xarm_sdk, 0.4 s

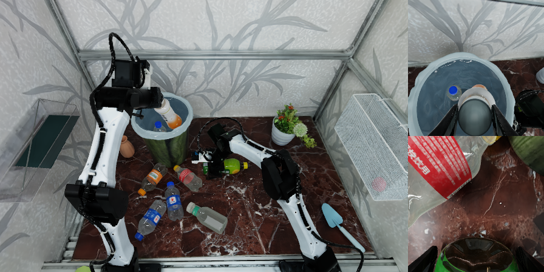R 413 36 21, -4 44 -90, 100 7 -1, 88. L 491 224 378, 75 -23 -62, -15 -97 18, 39. Camera -109 60 886, 64 -1 -77, -1 -100 0
right.set_servo_cartesian([413.4, 36.4, 20.5, -179.2, -26.3, 93.4])
right.set_gripper_position(824)
left.set_servo_cartesian([490.6, 223.6, 377.6, 164.1, -49.9, 3.3])
left.set_gripper_position(362)

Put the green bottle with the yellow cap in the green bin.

right.set_servo_cartesian([412.7, 36.3, 17.6, -178.7, -26.4, 92.7])
right.set_gripper_position(572)
left.set_servo_cartesian([531.8, 205.8, 253.0, 174.4, -35.1, 5.1])
left.set_gripper_position(328)
